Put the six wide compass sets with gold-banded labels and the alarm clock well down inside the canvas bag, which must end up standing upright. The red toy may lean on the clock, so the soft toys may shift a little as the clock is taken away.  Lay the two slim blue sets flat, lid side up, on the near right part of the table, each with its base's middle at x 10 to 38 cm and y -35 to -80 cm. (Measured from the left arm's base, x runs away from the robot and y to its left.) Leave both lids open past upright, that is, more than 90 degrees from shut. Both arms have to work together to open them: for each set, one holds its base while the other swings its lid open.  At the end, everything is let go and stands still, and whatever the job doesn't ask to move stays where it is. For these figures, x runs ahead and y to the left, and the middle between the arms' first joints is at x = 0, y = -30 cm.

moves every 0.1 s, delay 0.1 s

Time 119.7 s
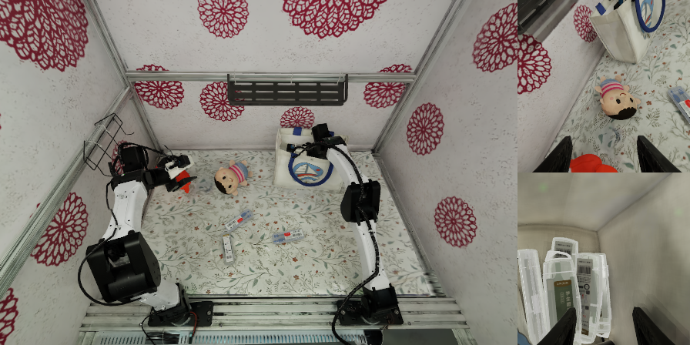C550 R549695434461580545521459589054 L442659384560544567544552426059

R515425498518493496500
R507425498521491493500
R501427494521491489500
R497425491523490485500
R491417480521493485500
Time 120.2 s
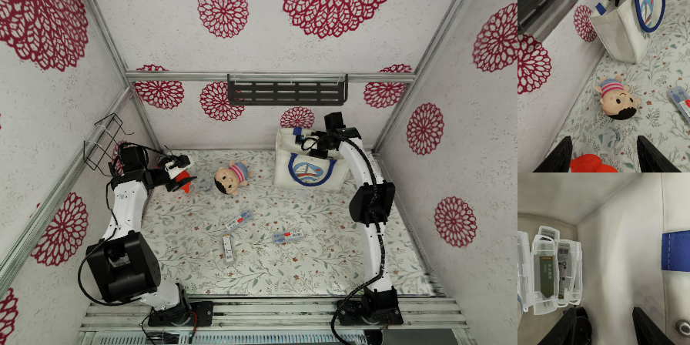C550 R555675433463574556512444582054 L442659384560544567544552426059

R491431481517495489500
R490429473514497490500
R488439463508503494500
R484445453503509496500
R478455449500512501500
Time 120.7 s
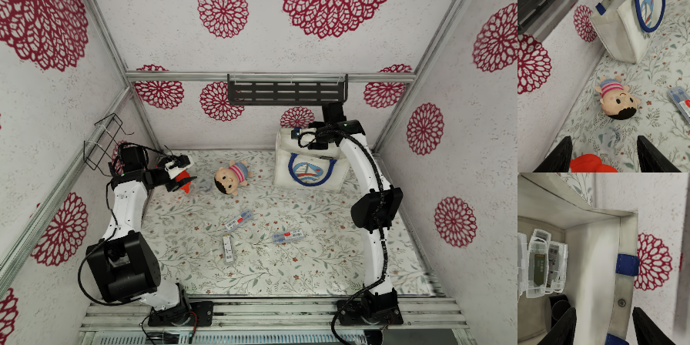C550 R549656426468569565501432573054 L442659384560544567544552426059

R476465449498514505500
R480478453496516507500
R493486470497514505500
R493492473497515506500
R490496470497516506500
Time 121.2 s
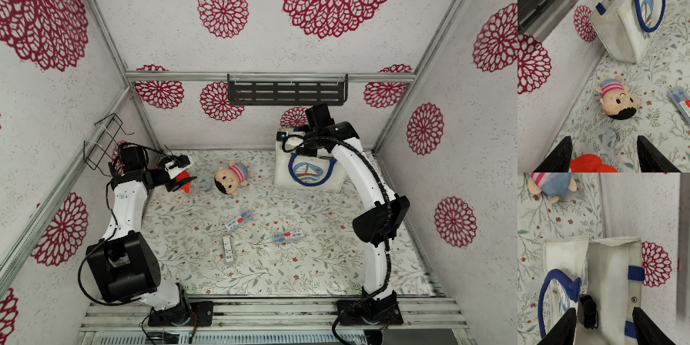C550 R536649410473572564513437576054 L442659384560544567544552426059

R485497464496517508500
R486486472501513507500
R486485474502513508500
R488490474502514508500
R486497470500516509500
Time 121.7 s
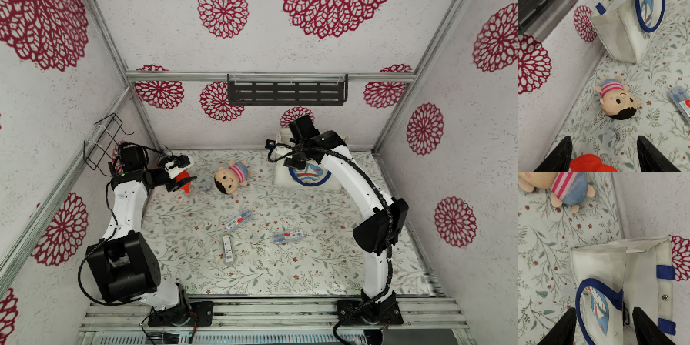C550 R528655399479577560527445579054 L442659384560544567544552426059

R488493477502513508500
R484493478503512509500
R485495479503514509500
R483499475502515509500
R487494481504512508500
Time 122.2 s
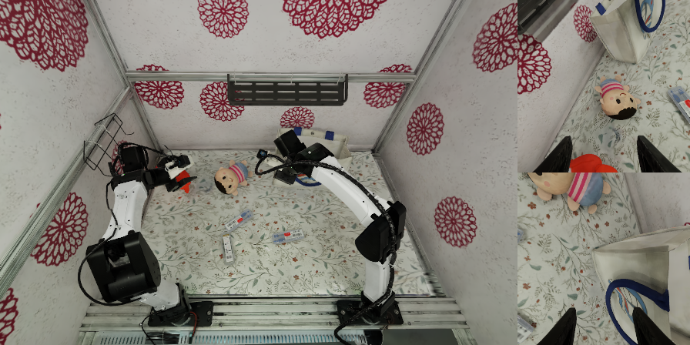C550 R521663389484580558540452578054 L442659384560544567544552426059

R486495480504512509500
R487496480503514510500
R484499476503516510500
R487494482504513509500
R485497480503512509500
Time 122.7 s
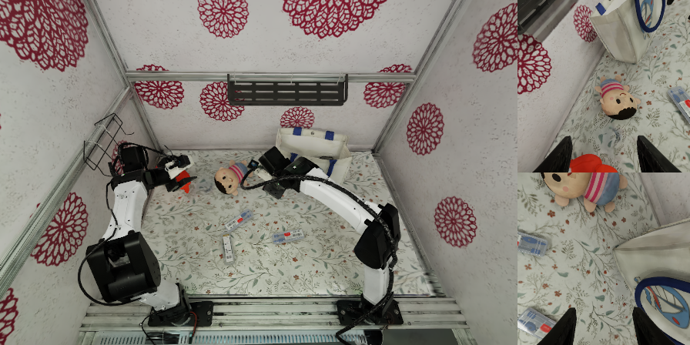C550 R513670380487582556553458574054 L442659384560544567544552426059

R485498481503514509500
R483503478502516510500
R487501482502513508500
R485506481501513508500
R485510481500514507500
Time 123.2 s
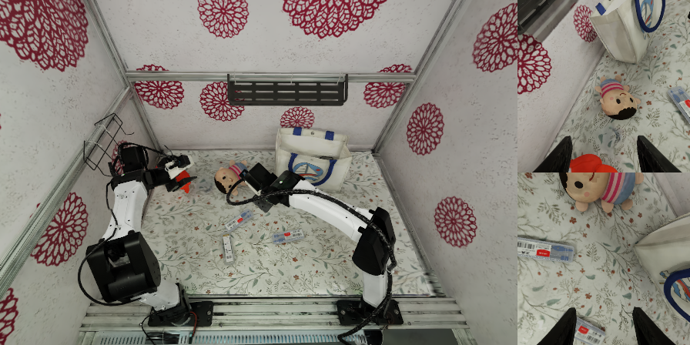C550 R505674370487582555565465568054 L442659384560544567544552426059

R482517478499516507500
R486516483499513505500
R486520481498513504500
R486520480498514504500
R484522477498516505500
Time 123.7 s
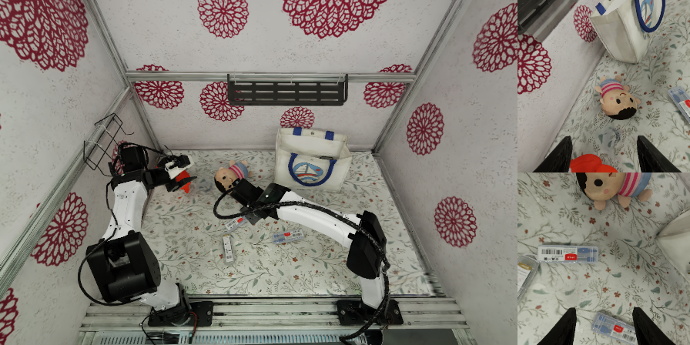C550 R497680362488583554576473559054 L442659384560544567544552426059

R488517482499513503500
R487515481499513504500
R486514481499514505500
R482515479499516506500
R486510484500513504500
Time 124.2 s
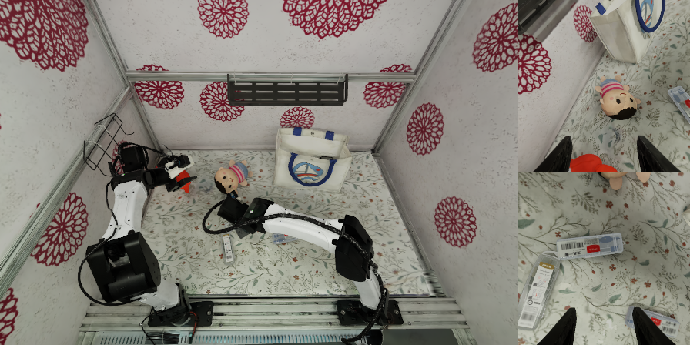C550 R490690353491586550585480549054 L442659384560544567544552426059

R485511482499513504500
R485512481499514505500
R481515478499515505500
R487512483499512503500
R486514481499513503500
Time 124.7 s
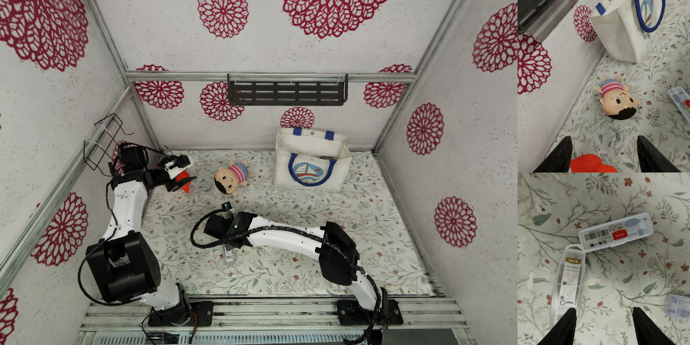C550 R482698344493588547592488536054 L442659384560544567544552426059

R487513481499514503500
R485513481499514504500
R488514482499512503500
R496508487499508501500
R497505490500507501500
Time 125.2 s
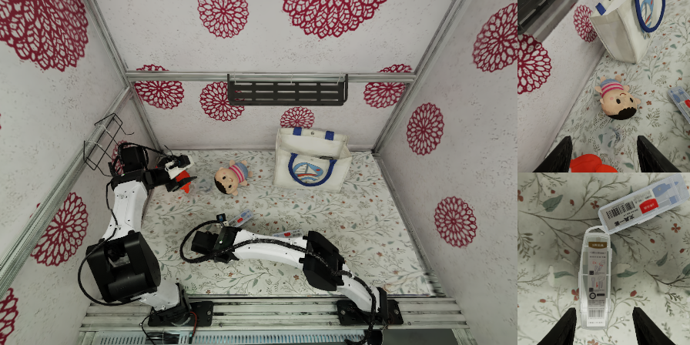C550 R475705335495589545597493524054 L442659384560544567544552426059

R496502492500507501500
R495503492500506501500
R497505492500505500500
R499506491499504499500
R499504493500504499500
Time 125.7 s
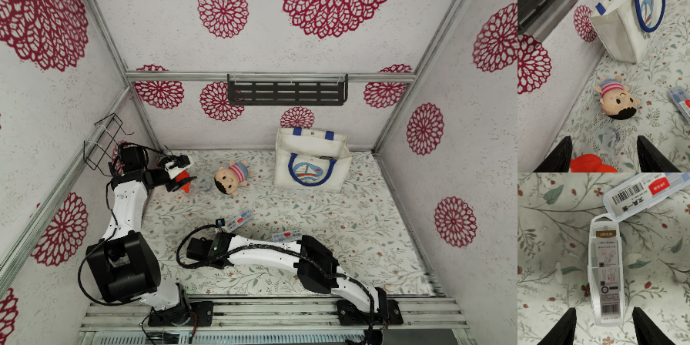C550 R472708332496590544599497516054 L442659384560544567544552426059

R498503494500503499500
R499502494500503499500
R500502494
R502501496
R503500497
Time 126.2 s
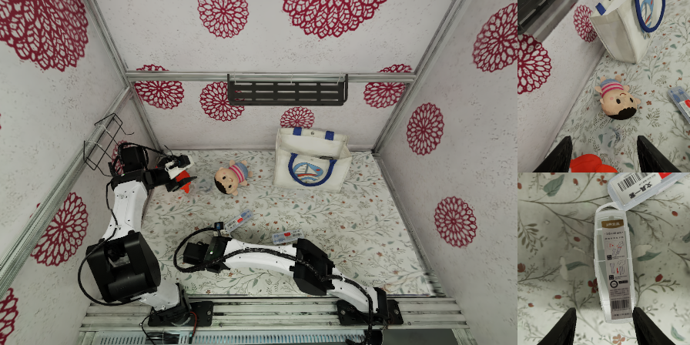C550 R470710330496590544599498512054 L442659384560544567544552426059

R503499499
R503499499
R503499499
R504499499
R503499499
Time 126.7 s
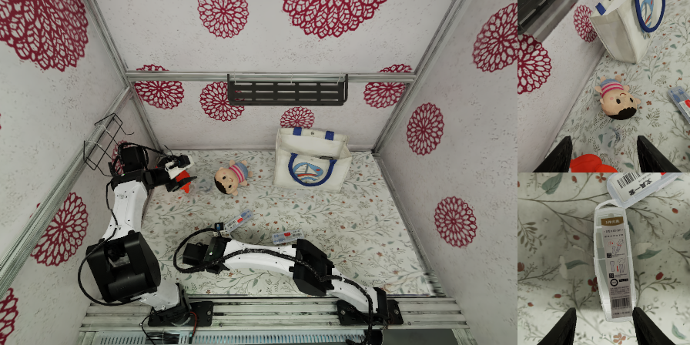C550 R470710330497590543599498512054 L442659384560544567544552426059

R502499500
R501499501
R501499502
R501499502
R501499502
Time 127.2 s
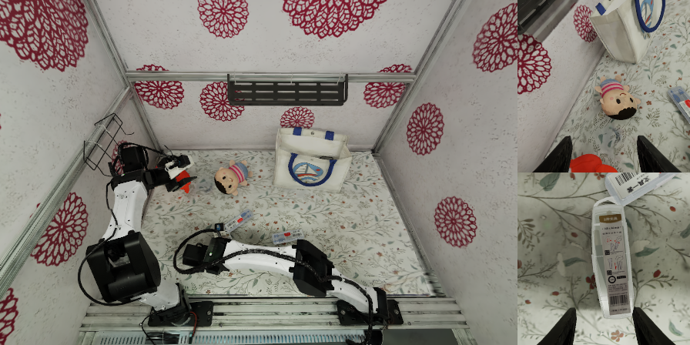C550 R471710329498590543599497512053 L442659384560544567544552426059

R501499502
R500499502
hold
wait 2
R505500501500496500500
R510501502500492500500
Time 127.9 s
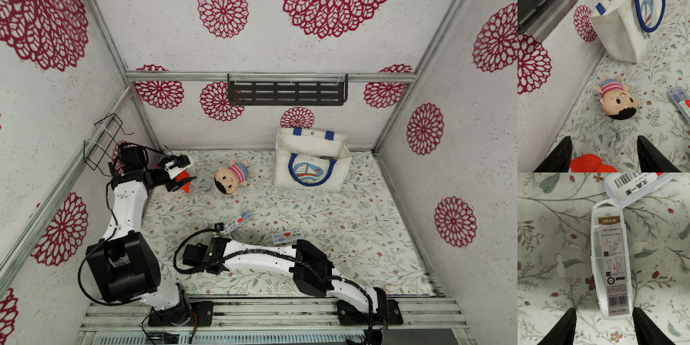C550 R471710329498590544599496512053 L442659384560544567544552426059

R511507501500490500500
R504501501500490504500
R492495503500493509500
R488495504500496510500
R490500503500498508500
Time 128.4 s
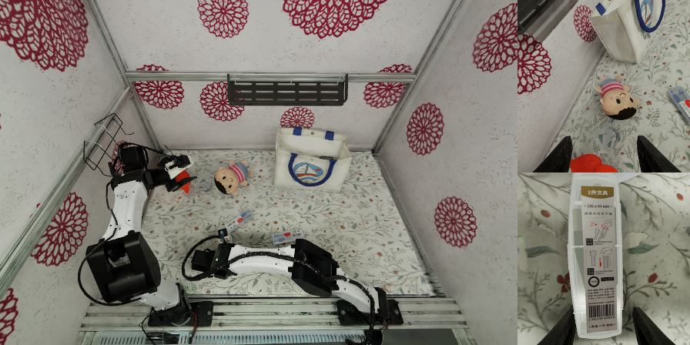C550 R476718328500590544597490522053 L442659384560544567544552426059

R493506503499499507500
R496505502499499505500
R498505501498499504500
R499505501498499503500
R500505500498500502500
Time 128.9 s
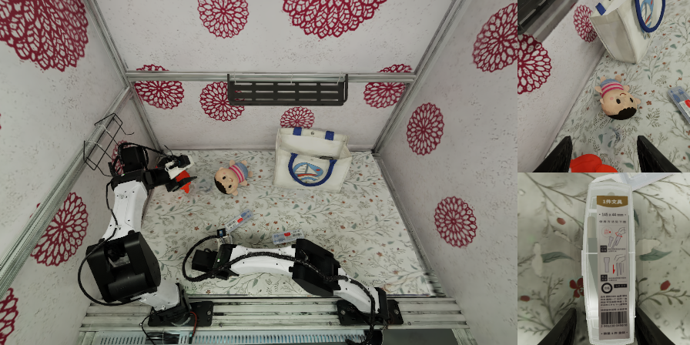C550 R474718329494589545597495523053 L442659384560544567544552426059

R501505500497500501500
R502504500497500501500
R502504500497500501500
R502504499
R502504499497500500460
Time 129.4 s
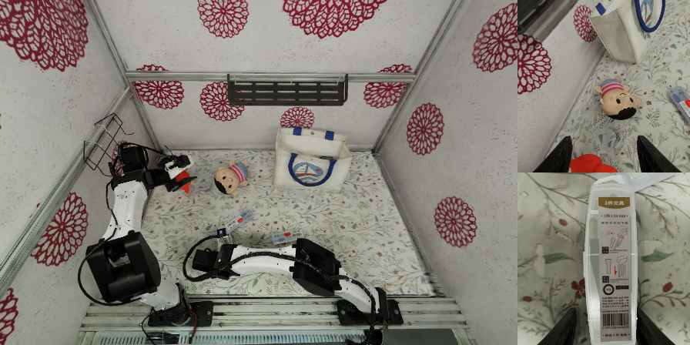C550 R473718329493589545597496523053 L442659384560544567544552426059

R502504499498500499460
R505503500499500498462
R506503500499500497462
R506503499499500497462
R506503500
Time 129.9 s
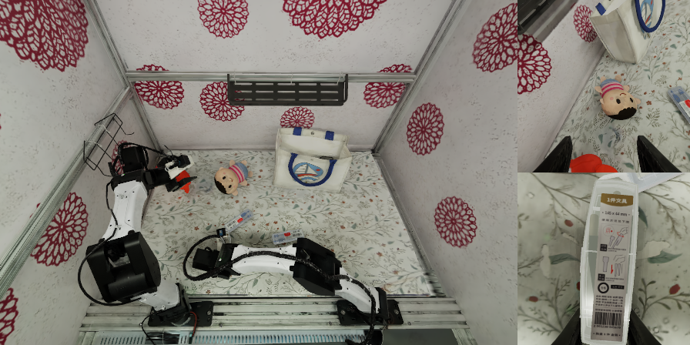C550 R472719329490589544597499524038 L442659384560544567544552426059

R505503500
R504491500 L508512495496498500500
R504479500 L515524491491496501500
R504476500 L516527489490495502500
R503463501500498499490 L518527489489494503500
R499452502502495502490 L517527489489492504500
R496441503503493504490 L518532488487490504500
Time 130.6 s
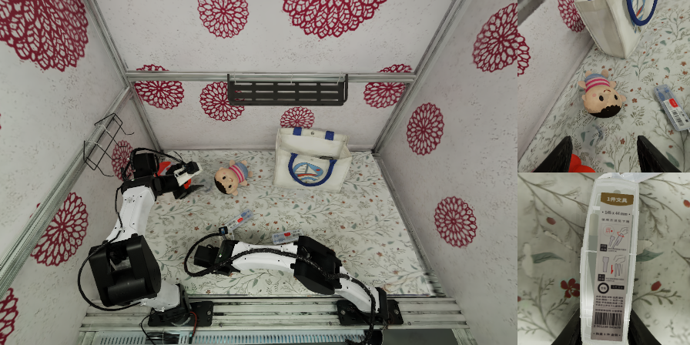C550 R476718330497591541597493524038 L448668380558553562545543422059

R491442503504494506490 L512525491490491503500
R490434510506492509490 L511525492490491504492
R493430515507489509490 L512526492490491504492
R499426520507487508490 L516532489488490504495
R498436517507490508490 L513524492490492503500
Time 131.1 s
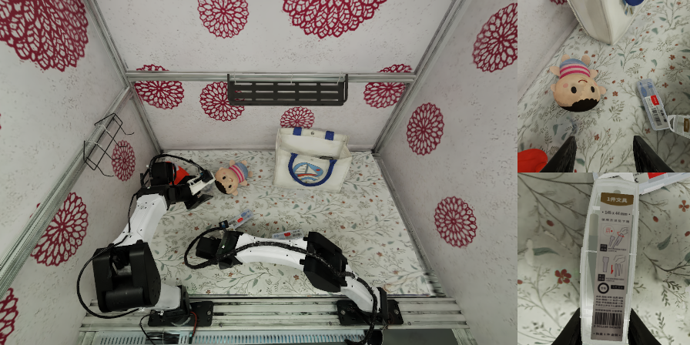C550 R480708332498592539594489532038 L456680374552565556548532418051

R501440518508489507490 L510524493490491504500
R504444519508488506490 L511526493490490504500
R509443523509486506490 L516535489487490504500
R505448520508489507490 L513528491490492503500
R506447522509488507490 L511528493490491504500
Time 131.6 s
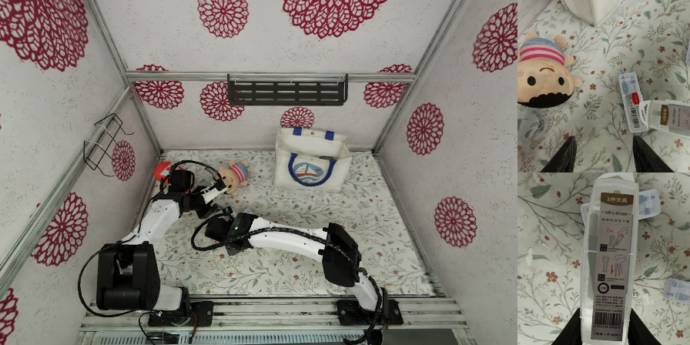C550 R486696340495592539590487542038 L463691368547575547551521417051

R505447523510487506490 L512532493489490504500
R509446525510485505490 L516540490486489504500
R504450521510488506490 L512532492489491504500
R506448521510488506490 L509528494490491504500
R507447521511487505490 L509525496491490504500
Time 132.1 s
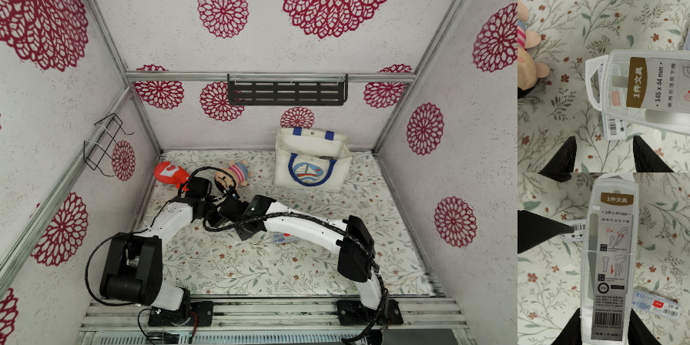C550 R493687349491591541584484553038 L470702363541583538556510418051

R511445524511486505490 L512530493490491504500
R507449521511489506490 L509526493492493503500
R508446521512489506490 L502517496495494502500
R506440524514488506490 L496512497496495503500
R509432529516486507490 L494512495496496504500
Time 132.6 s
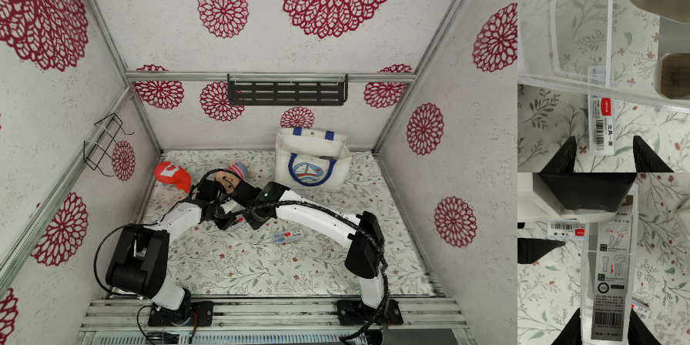C550 R501682355491591540575480563038 L475707362538586535560506420051

R504434526516489509490 L494513495496496504500
R503429528518489510490 L494513494496497504500
R503429527518488509490 L496509495496498503500
R507432530517486506490 L498503498
R506442524515489506490
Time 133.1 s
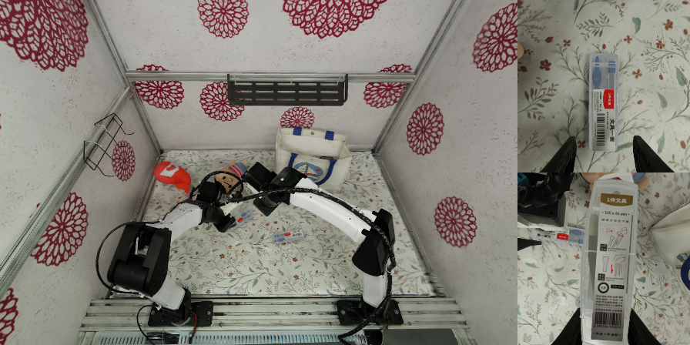C550 R508671365487589544566474570038 L473710361533588533563505422051

R509444524515489505490 L502498501
R510445524515487504490 L502498502
R513440529517486503490 L502498502
R508443524516489505490 L502498502
R509445524517488504490 L502497502
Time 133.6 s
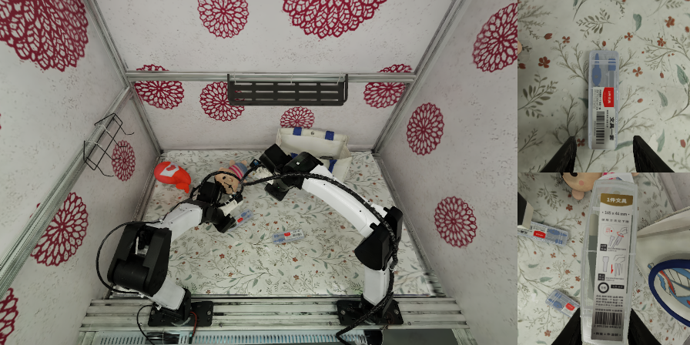C550 R516664375486587547557468576038 L473710361533589532563505423051

R510447525517487503490 L502497502
R514444530518486502490 L501497502
R510445526518489504490 L501497502
R510448527518489503490 L501498502
R508453526517488502490
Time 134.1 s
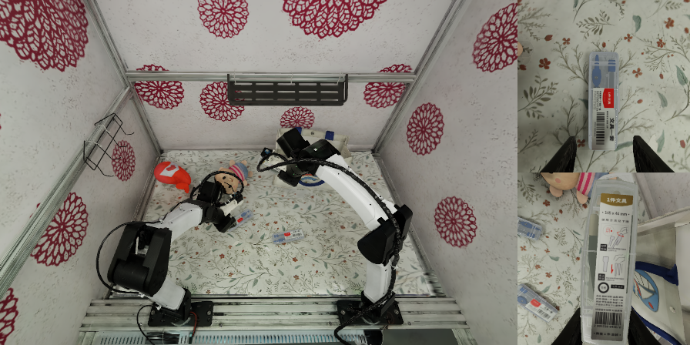C550 R526658384484585551547461579038 L473710361533589532563505422051

R507451528518487502490
R507452529518489502490
R500461521516491503490
R495466519515492503490
R493469518514492503490
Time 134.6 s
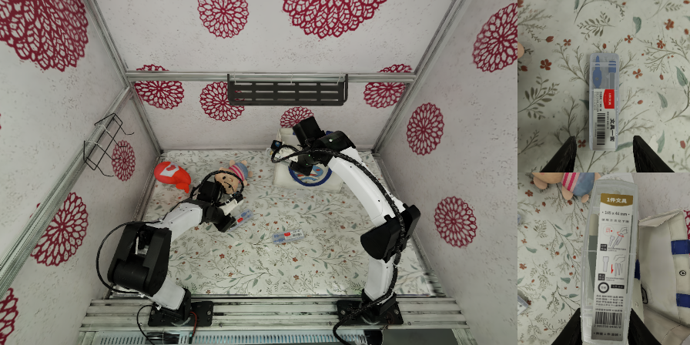C550 R533652391482581555536454581038 L473710361533589533563505422051

R495468520514494503490
R495467521514495504490
R494467520514495504490
R493466518514495504490
R492466517514496505490
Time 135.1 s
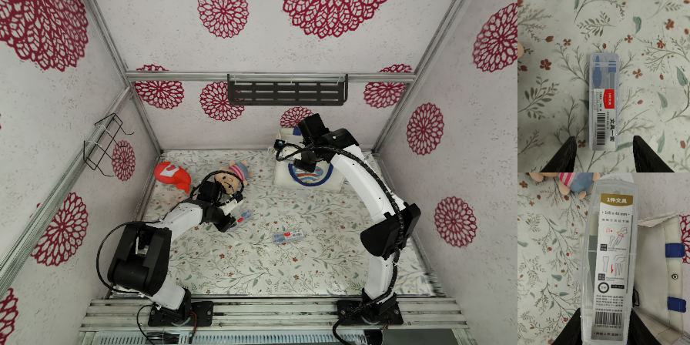C550 R536652394481581555530451582038 L473710361533589532563505422051

R492466518515496505490
R492467516514497505490
R490468515514497505490
R489468513513498506490
R488468512513498506490
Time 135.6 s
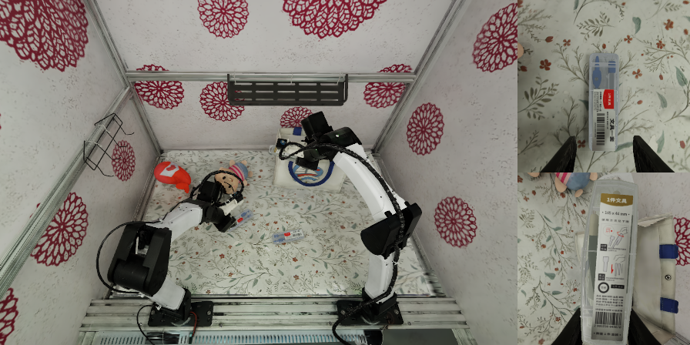C550 R538651395480580557527449582038 L474710361533589532563505422051

R488469512512499506490
R488469512512499506490
R488469512512499506490
R489472510511499506490
R491480507508499504490
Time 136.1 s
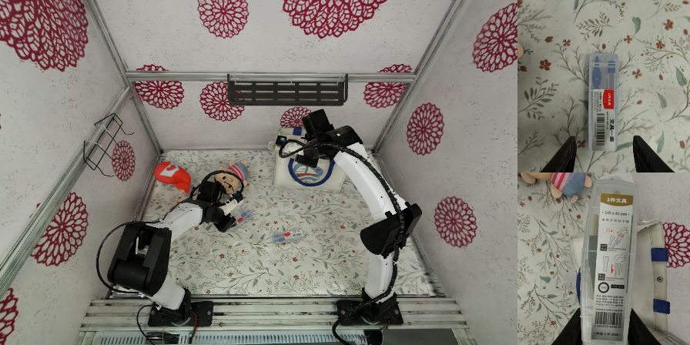C550 R537647397478577560528446579038 L474710361533589532563505422051

R494487504505500503490
R497491501503500502490
R498495500
R499498498
R499499498
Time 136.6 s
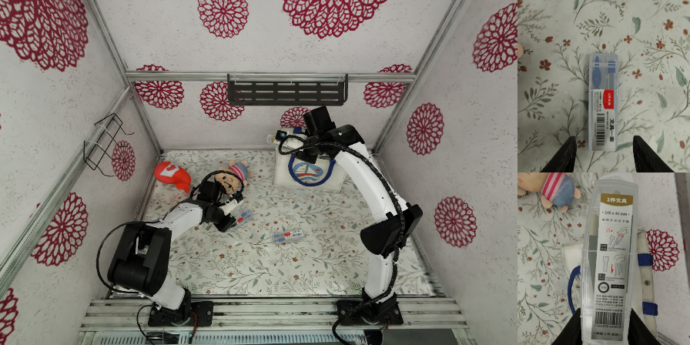C550 R536644399476573564529442576038 L474710361533589532563505422051

R499499498
R500499498
R500499498
hold
hold
hold
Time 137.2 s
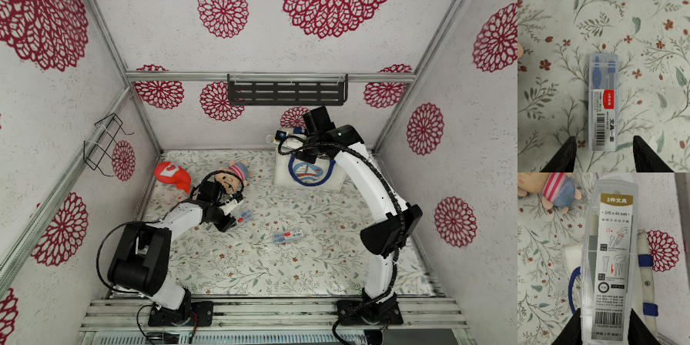C550 R535644399476573564529442576038 L474710361533589532563505422051

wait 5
R510497510503497497490 L500506501
R520494522506494494490 L501512502
R519494523507493494490 L501512502
R525494533509492492490 L501514501
R525501538508490490490 L501515499501501500500
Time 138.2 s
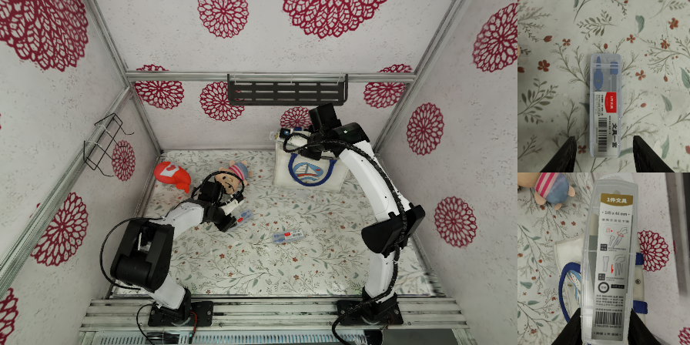C550 R539641402476570567525438574038 L474712362533588532563505422051

R523503541508488489490 L501517498
R522515544506486488490 L500520496
R519528544504485486490 L500520496
R514532539502486487490 L500519496
R511539537500486489490 L500514496
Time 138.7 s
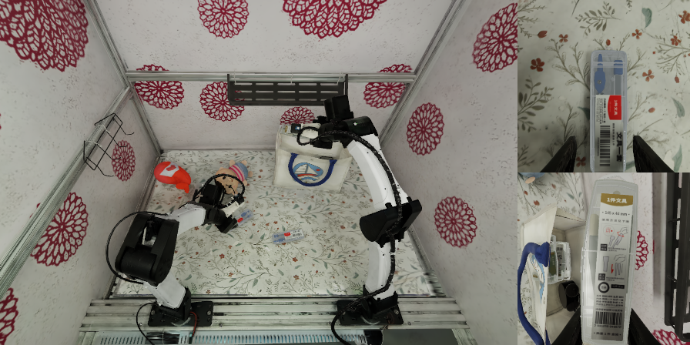C550 R549641414475566571509429570038 L474717363534588533563505422051

R510541535499487492490 L500508496
R510544535499487494490 L500505496
R508535528499490495490 L500505495
R508538525497492499490 L500505494
R507541524496494502490 L499506493
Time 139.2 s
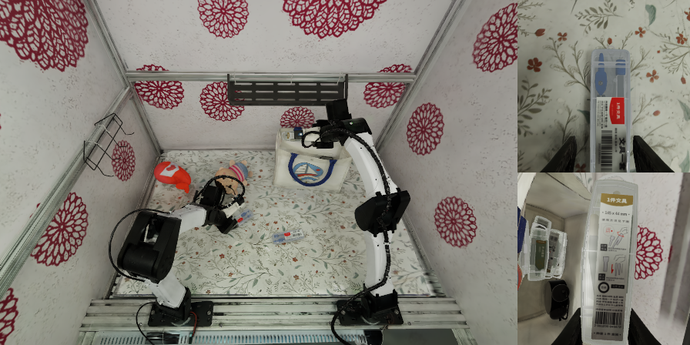C550 R553653424473570566496430571038 L474718364534588534563505422051

R509547525494495504490 L499505494
R509543521494497503490 L499502497
R508550518490500505490
R506552513488503507490
R504549511488504509490
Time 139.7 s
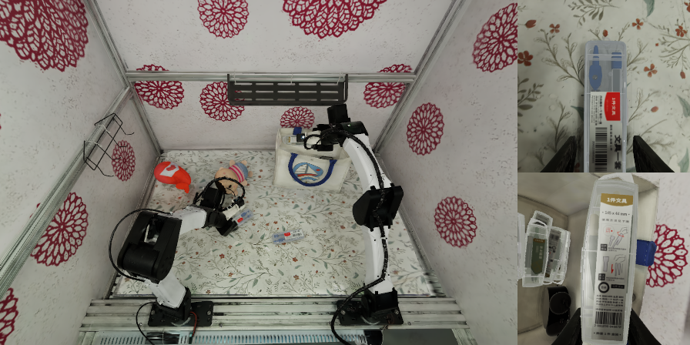C550 R556664430468572562497434575038 L474720362534588532563505422051

R502555507485506508490
R500561504483506507490
R499560501484505505490
R498562498484503502490
R496562496484502500490
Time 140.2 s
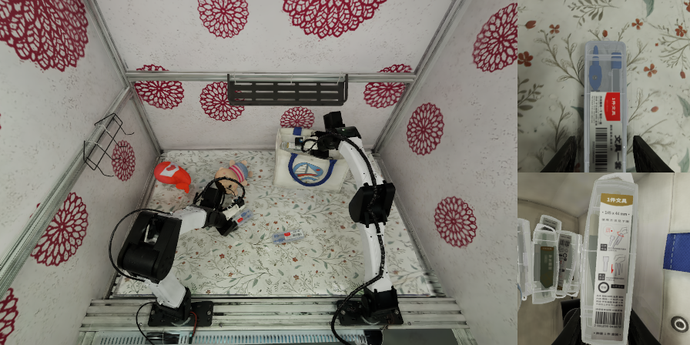C550 R556678432467577555506444583038 L474720362534588532562505422051

R497553496487501500490
R498555496487500499490
R498552495488499498490
R499544495490499498490
R499538495491499498490
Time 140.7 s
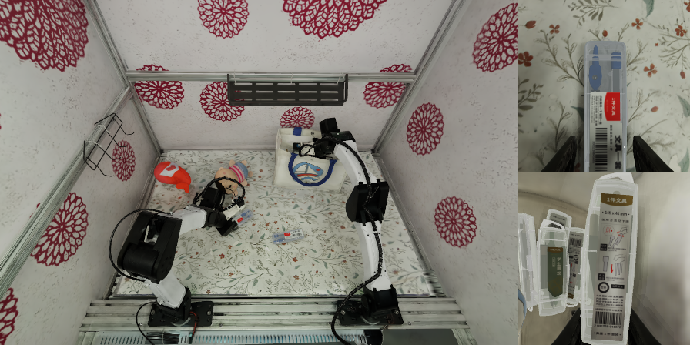C550 R555689433467581548508451587038 L474720362534588532562505422051

R501529495493499498514
R501525495494499498512
R501525495494499498511
R501525495494499498500
R502524495494499498500
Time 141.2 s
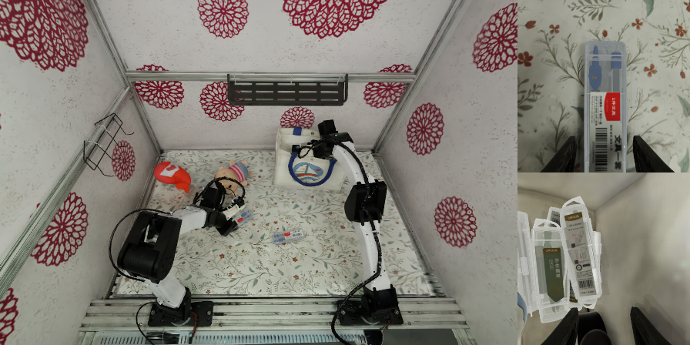C550 R555691433467582547507453588049 L474720362534588532562505422051

R502523495494500498500
R503502496498500500500
R504478497502501502500
R503468498504501503500
R505453501509500503500
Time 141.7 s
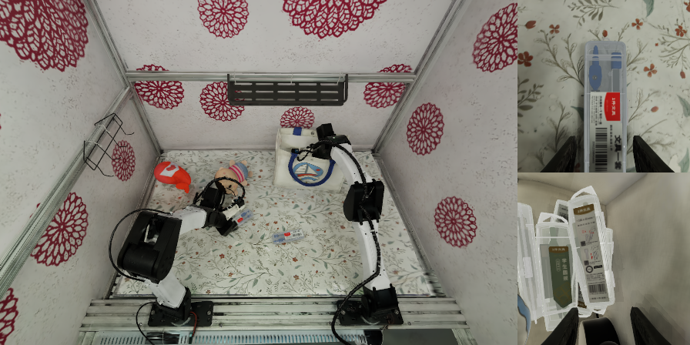C550 R555697432468585543507457590049 L474720362534588532562505422051

R507438503513499502500
R508424504517498502500
R508429505516498502500
R508440504514499502500
R505439503516496500500
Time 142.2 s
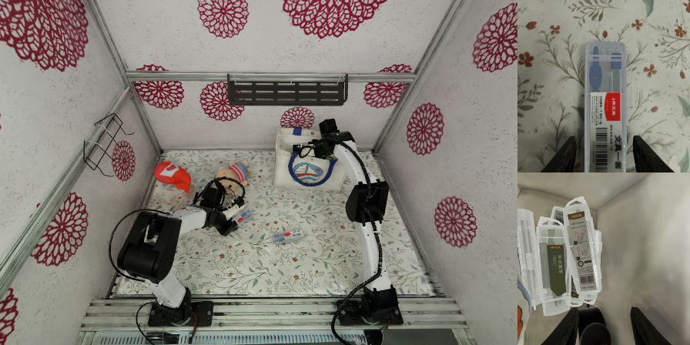C550 R556688432468582548506451587049 L474720362534588533562505422051

R502433500518493497500
R501428499520492495500
R498421494520494494500
R497420490519496494500
R494422485518497493500
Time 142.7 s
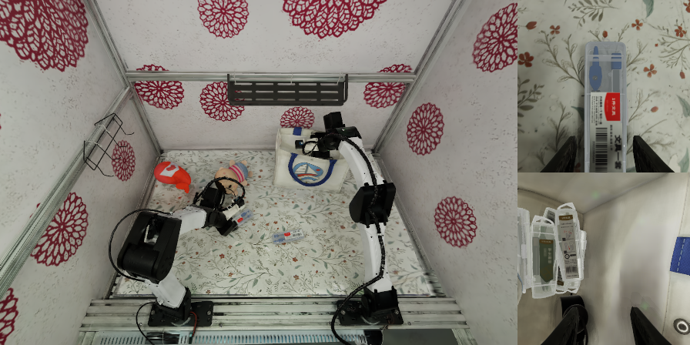C550 R556675431468577555497441581049 L474720362534588533562505422051

R494435486515498494500
R495440479510500498500
R498445472506501501500
R500445466503502504500
R501451471503502504500
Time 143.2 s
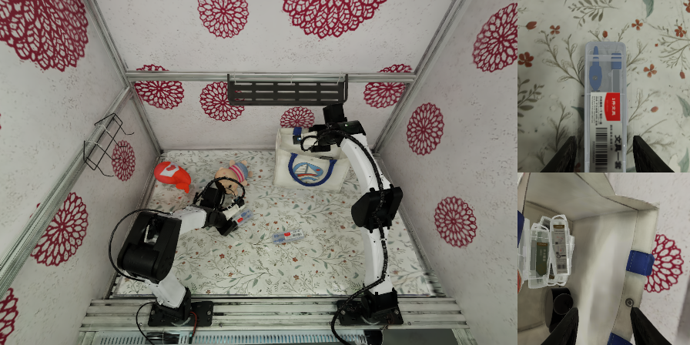C550 R552660425469573561491434575049 L474720362534588533562505422051

R498455465500500508500
R496461458496497512500
R495465454494496514500
R494470450493494517500
R493475447492493518500
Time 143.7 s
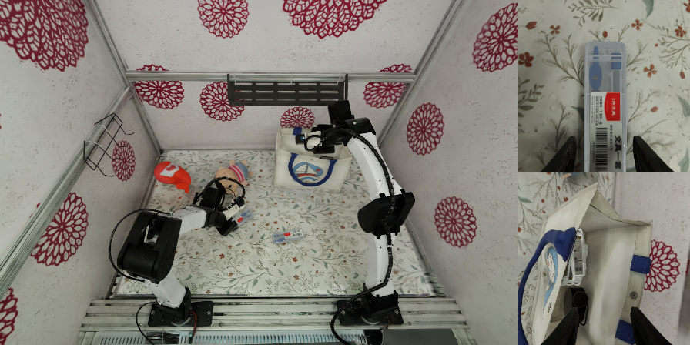C550 R550653414462574555494439579049 L474720362534588533562505422051

R495480453493494517500
R496485458494494517500
R495493460495494518500
R494497460495493518500
R493498463496493518500
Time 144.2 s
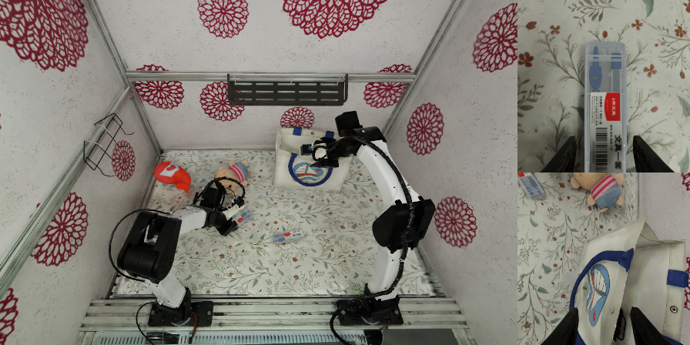C550 R549657396446576538496453588049 L474720362534588533562505422051

R492496467498493518500
R493500467498493518500
R495492477501495515500
R495493479501494515500
R494496478501493516500
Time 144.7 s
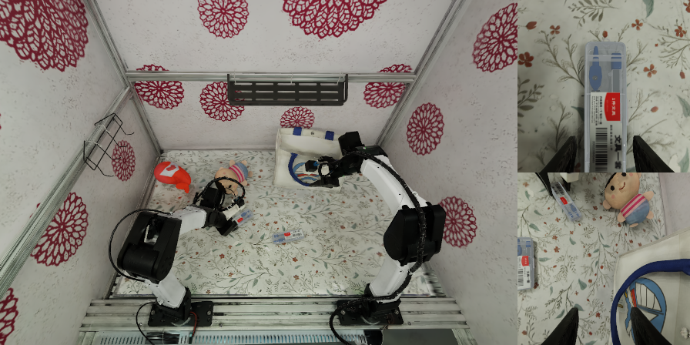C550 R548667383433570524497466594049 L474720362534588533562505422051

R494503472499492517500
R494507470497492518500
R493507472498492519500
R493505475498493519500
R492506476498493519500
